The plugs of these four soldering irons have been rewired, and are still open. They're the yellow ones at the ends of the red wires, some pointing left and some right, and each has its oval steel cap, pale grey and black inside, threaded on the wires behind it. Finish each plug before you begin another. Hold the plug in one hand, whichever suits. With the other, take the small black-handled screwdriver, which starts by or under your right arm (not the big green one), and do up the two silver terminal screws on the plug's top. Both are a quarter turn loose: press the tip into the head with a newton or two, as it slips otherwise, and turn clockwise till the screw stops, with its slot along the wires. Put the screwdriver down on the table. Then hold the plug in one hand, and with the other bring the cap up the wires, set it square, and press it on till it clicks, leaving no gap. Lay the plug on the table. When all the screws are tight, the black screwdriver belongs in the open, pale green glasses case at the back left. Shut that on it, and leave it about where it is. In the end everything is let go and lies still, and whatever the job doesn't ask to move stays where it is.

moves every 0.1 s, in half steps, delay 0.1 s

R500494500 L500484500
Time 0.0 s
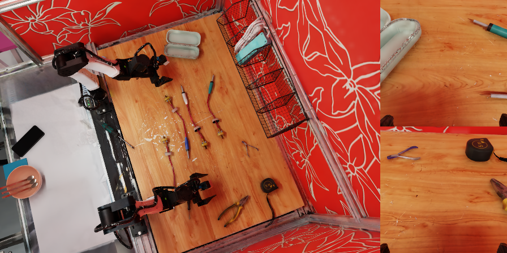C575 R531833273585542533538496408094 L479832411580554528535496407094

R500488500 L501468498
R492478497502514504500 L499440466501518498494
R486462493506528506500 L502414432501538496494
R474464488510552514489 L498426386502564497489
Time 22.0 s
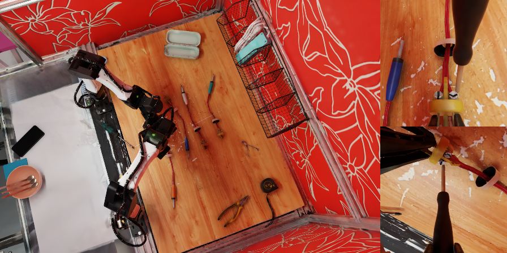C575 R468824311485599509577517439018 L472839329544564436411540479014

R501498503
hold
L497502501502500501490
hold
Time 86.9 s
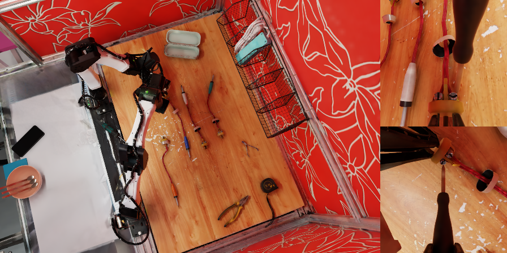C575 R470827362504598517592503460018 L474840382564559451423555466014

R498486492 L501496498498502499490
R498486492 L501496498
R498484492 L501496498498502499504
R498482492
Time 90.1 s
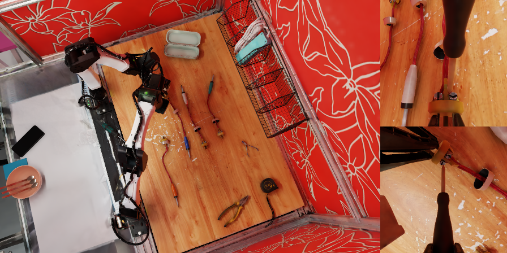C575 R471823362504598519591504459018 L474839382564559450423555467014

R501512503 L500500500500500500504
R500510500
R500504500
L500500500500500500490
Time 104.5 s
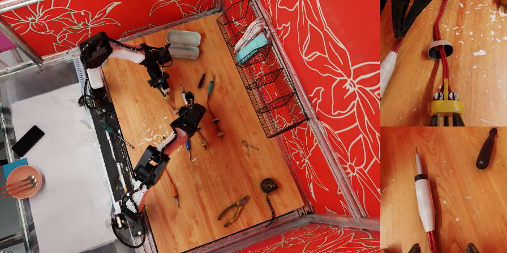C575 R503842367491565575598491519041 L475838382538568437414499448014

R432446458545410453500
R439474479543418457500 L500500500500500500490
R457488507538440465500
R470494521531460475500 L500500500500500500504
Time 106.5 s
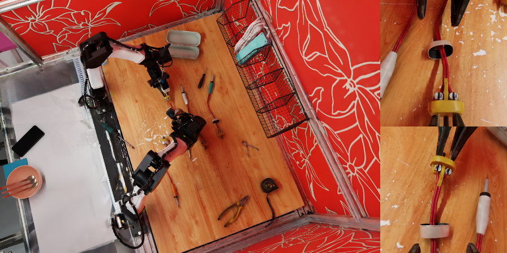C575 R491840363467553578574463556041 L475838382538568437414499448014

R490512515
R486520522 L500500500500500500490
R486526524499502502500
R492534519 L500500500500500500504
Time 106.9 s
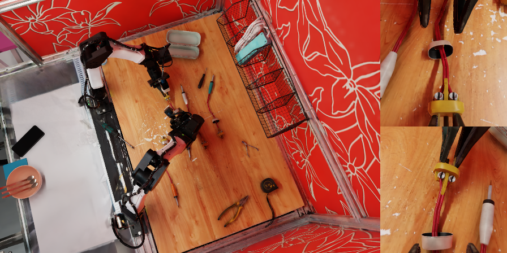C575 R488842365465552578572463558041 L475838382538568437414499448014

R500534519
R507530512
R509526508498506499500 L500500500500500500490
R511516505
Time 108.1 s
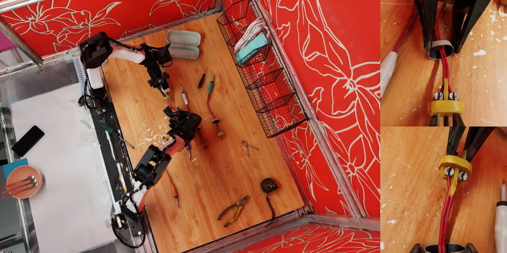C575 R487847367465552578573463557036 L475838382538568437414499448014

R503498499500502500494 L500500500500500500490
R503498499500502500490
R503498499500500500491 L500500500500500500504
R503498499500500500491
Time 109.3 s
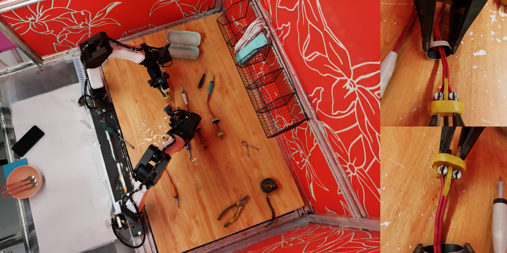C575 R488847369469553579576464555035 L475838382538568437414499448014

R482488510491528499490 L500500500500500500504
R486486507491528499490
R490484508493528500490
R490482508496520499490 L500500500500500500490
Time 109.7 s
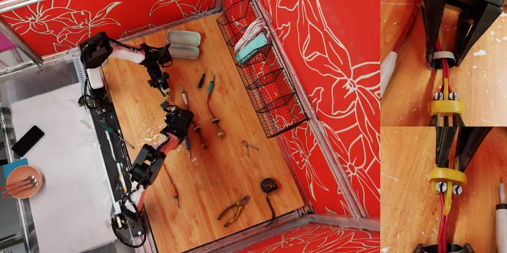C575 R485847371477557579581466548035 L475838382538568437414499448014

R491478506498514499490
R490476508501510498490 L500500500500500500504
R487474508501506498490
R484472513
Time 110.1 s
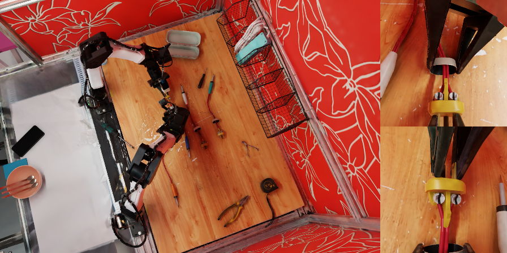C575 R484847373482559579584467543035 L475838382538568437414499448014

R483470518 L500500500500500500490
R486468522
R488468521 L500500500500500500504
R493474514
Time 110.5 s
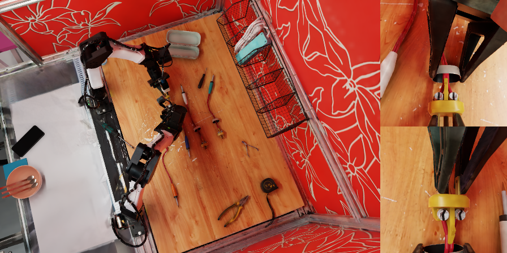C575 R481846376483559579584467543035 L475838382538568437414499448014

R497482505
R499484502 L500500500500500500490
R499484502
R499484502 L500500500500500500504
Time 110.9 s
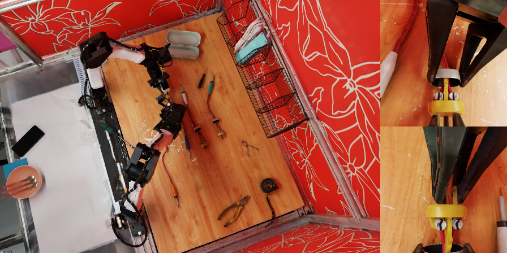C575 R481845376483559579584467543034 L475838382538568437414499448014

R498484503
R498484503
R498482503 L500500500500500500490
R499484502
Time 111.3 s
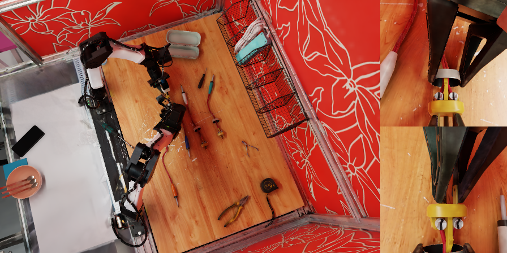C575 R481846376483559579584467543034 L475838382538568437414499448014

R499484502 L500500500500500500504
R501486503
R500494500
L500500500500500500490
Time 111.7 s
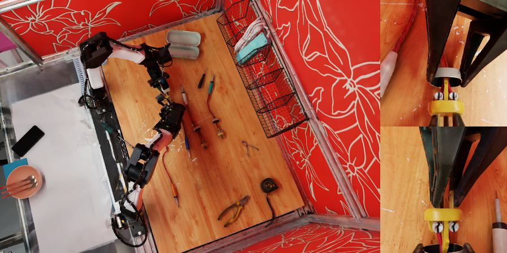C575 R481843377484558580584466542034 L475838382538568437414499448014

hold
L500500500500500500504
R498500503499498502490
R496498507498496503490
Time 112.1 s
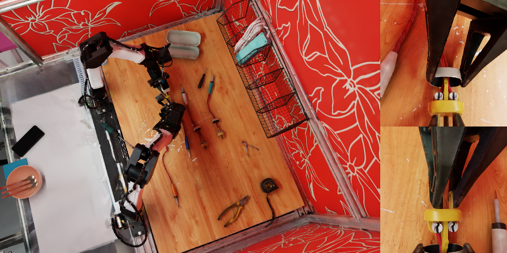C575 R481843377484558580584466542034 L475838382538568437414499448014

R493498510 L500500500500500500490
R492498512
R489504509 L500502500500500500504
R490506512 L498502499
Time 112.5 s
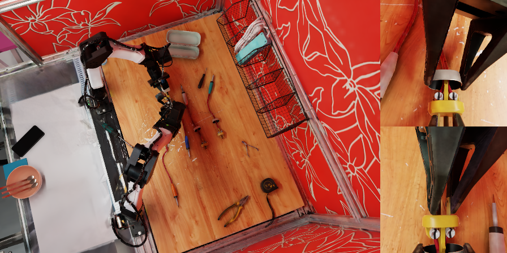C575 R481842378483559579584467543034 L475838382538567437414499448014

R487504516
R487504520502496504490 L498502499500500500490
R486502524507494504490
R486502529508492506490 L499502502502500501504
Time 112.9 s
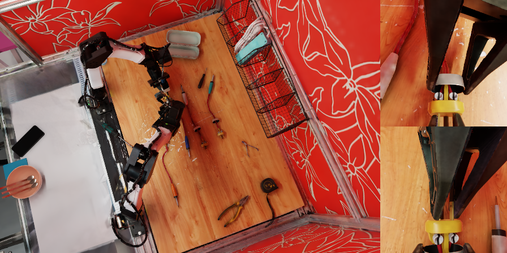C575 R480841378483560578584468543034 L475838381538567436414499448014

R484502532511490505490 L499504502
R479500536516488505490 L496504502
R477498538517486507490 L497504501503500502490
R474494543520484506490 L497504501
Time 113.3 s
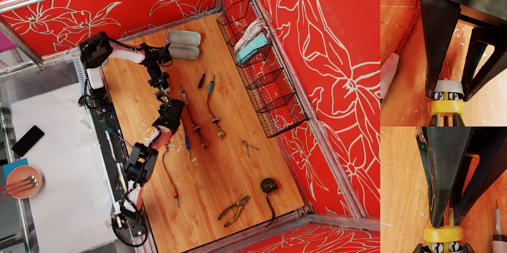C575 R479842380482559579585468543034 L476838382538567437415500448014

R471492543520484506490 L497502498502500501504
R467488543522482507490
R465484546523482505490 L497498493
R463480550524480507490 L498496492496502499490
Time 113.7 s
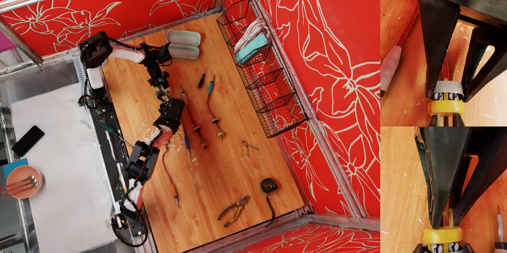C575 R479843382480557580585469543034 L475839384538569439416500446014

R460478550526480508490 L499494490
R459476552526480508490 L499494487495504497504
R464480541523482505490 L500494486495504497500
R465478539521484504490 L500492486493504496500
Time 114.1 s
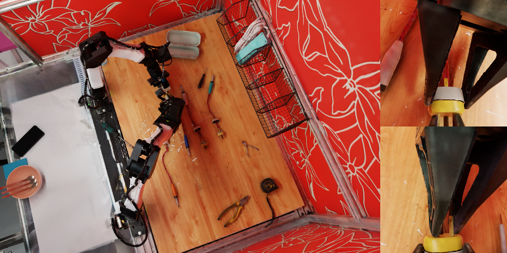C575 R478843384477554581584469545034 L475840385539570440416499445014

R466476537521484504490 L500492481493506496500
R466476537521484504490 L500490481493506496490
R466476537521484504490 L500490481493506496490
R464476536521484504490 L500490481493506496504
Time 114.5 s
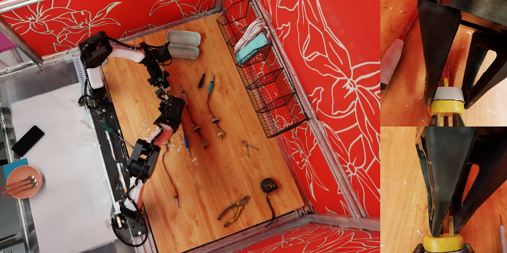C575 R478843385477554581584469545034 L475840385538571440416499445014

R466476537521484504490 L500490481493506496500
R466476537521484504490 L500490481493506496500
R478482515512492500490 L500490481493506496500
R491486492502498497490 L500490481493506496490
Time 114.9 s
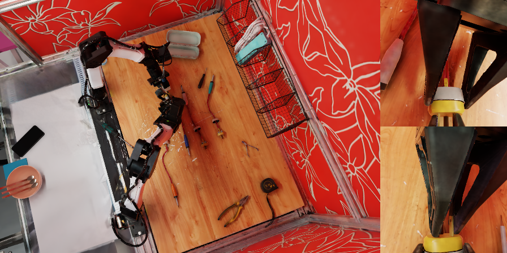C575 R478843385477554581584469545034 L475840385538571441416499445014

R497490483498500496490 L500490481493506496490
R502492475494504494490 L500490481493506496504
R504494479494504494490 L500492488493504496500
R506498480494502494490 L501494496
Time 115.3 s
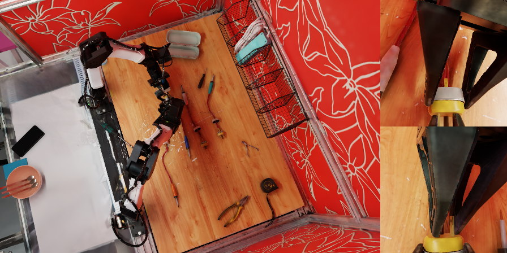C575 R478842382479557580584469544034 L475839382538568438415499447014

R506502487499500494514 L499498502498500499490
R504504491 L499502504
R503506492499500497506 L498504506502498501504
R503508492 L499506509
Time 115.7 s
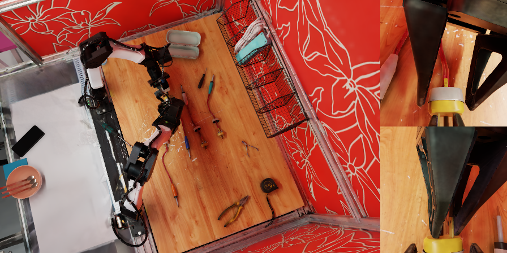C575 R478841381480558579584469544046 L475838381538566436415499448014

R515496474 L499506509
R527484455 L499504509504498501490
R536472442 L500522507490498493490
R542464437 L501538506477500485504
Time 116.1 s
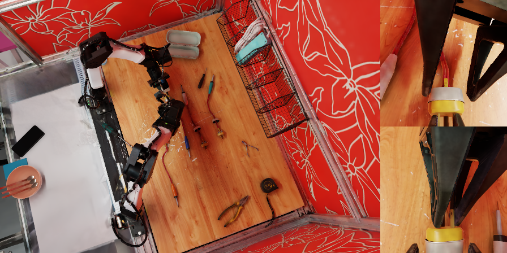C575 R481839377482558580585468543044 L475838381538566435414499448014

R525480452 L502542504469500482500
R503502471496492502500 L508534503471500479500
R489518483495492504500 L514508500483500479500
R482524488494492506500 L513500502491500485490
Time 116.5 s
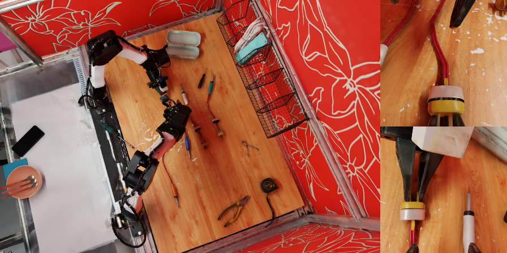C575 R487833372485556581585465540044 L474845381542554427415495448014

R483524489495492504500 L511500502498500492490
R485522490495492504500 L508500503499500494504
R488520492495494504500 L505502503
R492514494 L503502502
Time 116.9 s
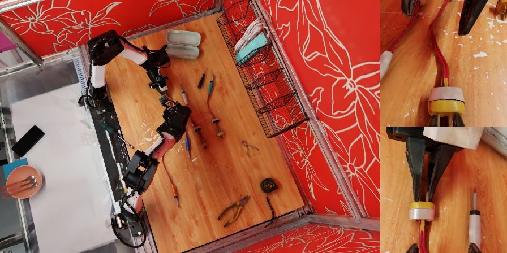C575 R485834371482557580584467543044 L475844381544551426414499448014

R495512497 L503502502497500501490
R498512499
R500510500 L502500504500500500504
R500510500 L502500504
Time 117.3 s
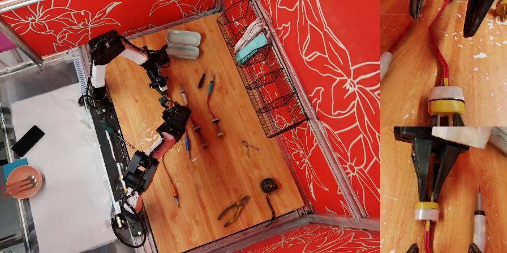C575 R485835371481557580584468544044 L475845381544550425414499449014

R500508500 L502500504
R500508500 L502500504502498501490
R502508501 L502500504
R500508500 L502500504502498501504
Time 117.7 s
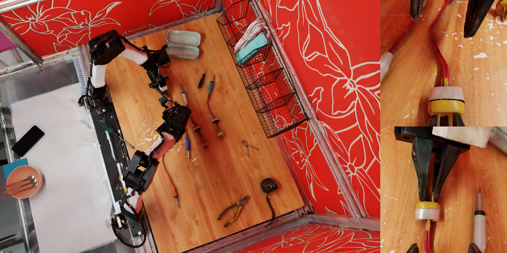C575 R485835371480558579584468544044 L475845381544550425414499449014

R502506501
hold
L502500501502500501490
hold
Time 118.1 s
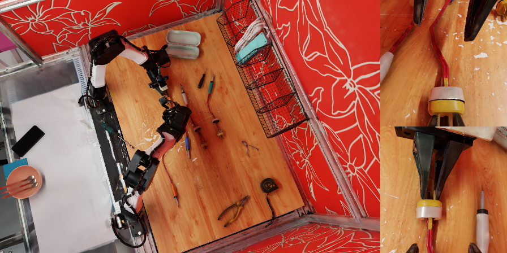C575 R485836371480558579584468544044 L475845382544550426414499449014

L500500500502500501504
hold
hold
L498500499499500502490
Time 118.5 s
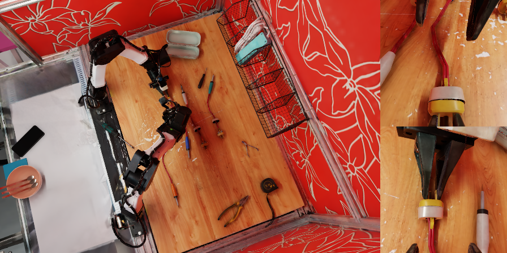C575 R485836371480558579584468544044 L475845382544551426414500448014

hold
R502478501 L498500499499500502514
R503458499
R541432474502502504500 L500500500500500500510
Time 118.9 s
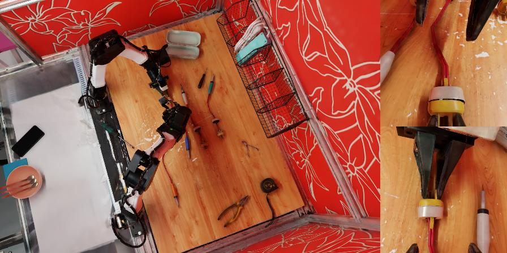C575 R485836370480559578584469544044 L475845382544551426414499448021

R579406454503504509500
R620404423506504513500
R644412405506506516500
R637440394506502520500 L494486513
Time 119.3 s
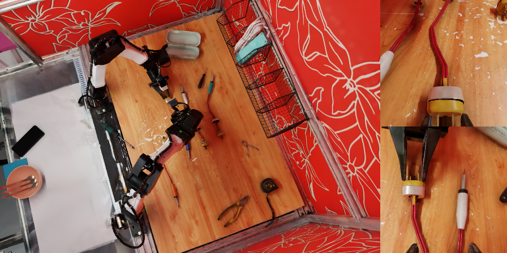C575 R499830363481559579588475541044 L475845382544551426414499448026

R621464393502496526500 L486472524
R613490397500494529500 L486462524
R609514397497492534500 L487456516
R604530394496494536500 L494442508502486497505
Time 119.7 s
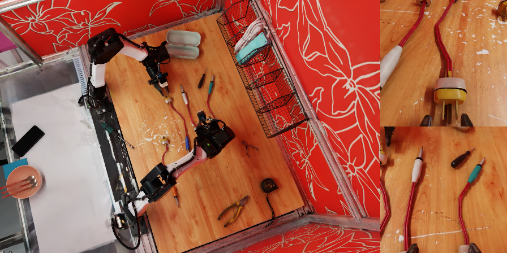C575 R529825345480555581592482535044 L474841386545551426415497447026

R602532392497494537500 L501434510501468498505
R568554418499494535500 L521436516500440500500
R536574442500494536500 L544448524499422502500
R491572470499494531500 L569464529498410503500
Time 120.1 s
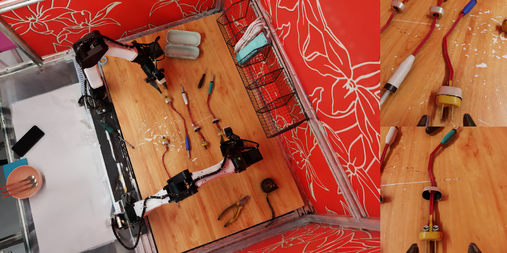C575 R550833332477553582594490533044 L473833386556552435425497434030

R470552495502492523500 L591468533499402502500
R472514503503494514500 L600470542501396498500
R481492504506496509500 L601468550501390496500
R483492503504498508500 L600466556503388492505
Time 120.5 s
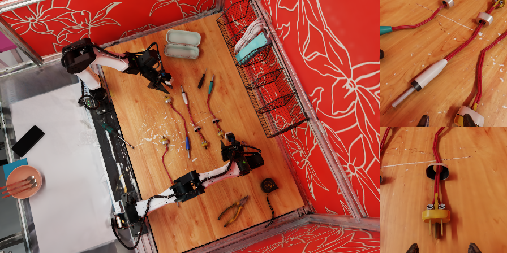C575 R549842330471552580594498535044 L485832386574559467463494407030

R486492500503498509500 L595468560504386491505
R486494500503498509500 L594472562504384491500
R486492500503498509500 L592470563505382489500
R488494500503500507500 L585470563506382487500
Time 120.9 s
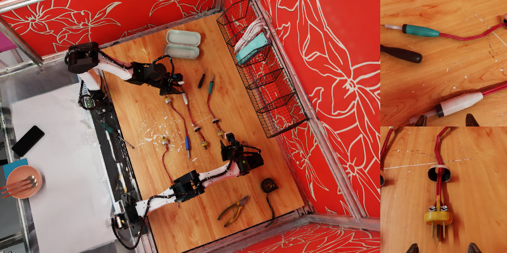C575 R548842330470551581594499535044 L499832388578562505509497400035

R493496500 L575476564507382490500
R496498499 L561490564506384494500
R497496501 L550502562507386497500
R498494499 L531522559507386500505
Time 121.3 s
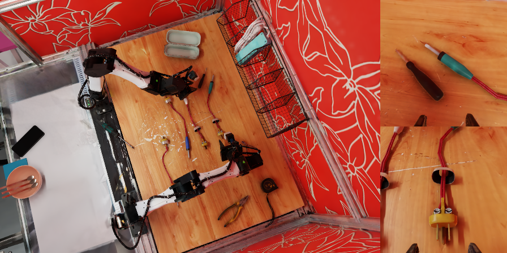C575 R547842330469550581593501535044 L513830392569561540551498414035

R500496500 L517536554508388503505
R502492501 L491550549511402505500
R503490502 L470554545512416508500
R503490502 L454542537513442509500
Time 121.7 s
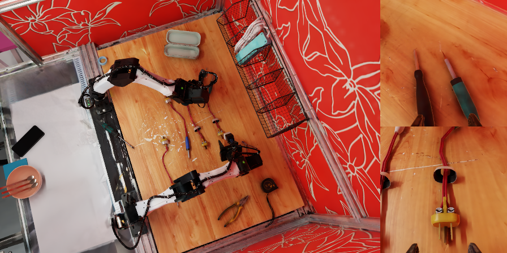C575 R546843330468550581593502535044 L523837398538563568588498453039

R503490499 L460528529513466506500
R503490499 L467510521514482504500
R503490499 L482500517513490502500
R503490499 L488498514512492500500
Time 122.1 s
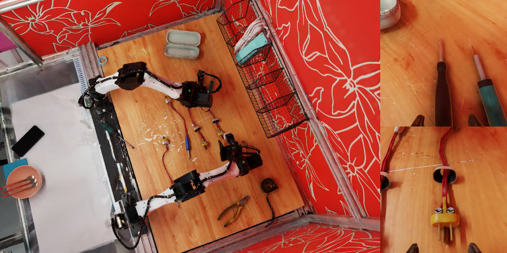C575 R547843330468550581593502535044 L519840400528563573593500464039

R503492499 L491498511512494500500
R503492499 L493498510512496500500
R503494499 L496500509512498500500
L497502505509498501500
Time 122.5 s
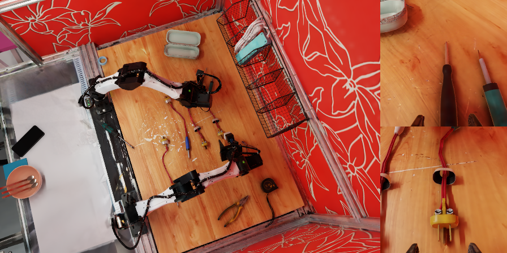C575 R547842330469549581594501535044 L518840401526560576594501467039

L499504502
hold
hold
L502498497
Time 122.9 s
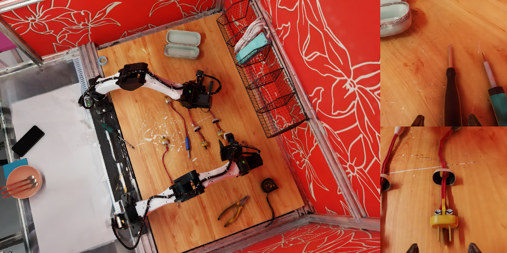C575 R547842330469549581594501535044 L518840402525558577595503468039

L502498497
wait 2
R497510508 L508508506
R493522517 L513520513
R491530525500498500500 L516530515
R487538530 L516536515497500501500
R490534527 L513530513
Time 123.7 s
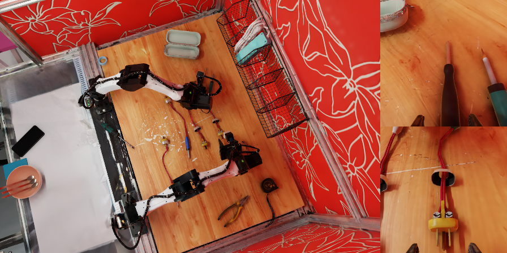C575 R546843333469549581593500536044 L519844401525558577594503467039

R492538516 L511520512
R494538506497500505495 L509508508
R494534501497500505495 L508504506
R496532499497500505490 L508502506
